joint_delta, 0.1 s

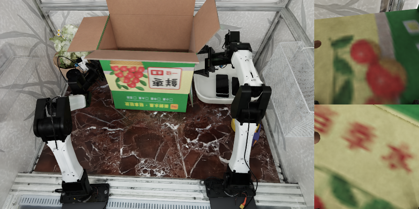R joints -4 130 128 -60 -60 91, 520 -199 237, 30 85 -43, -89 8 -45, 93. L joints 2 117 67 61 37 -91, 550 226 248, 81 -57 15, -17 1 99, 92. Camera -143 -19 878, 56 1 -83, -3 -100 -3

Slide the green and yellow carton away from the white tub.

R523474481527485521501 L481508514488560500501
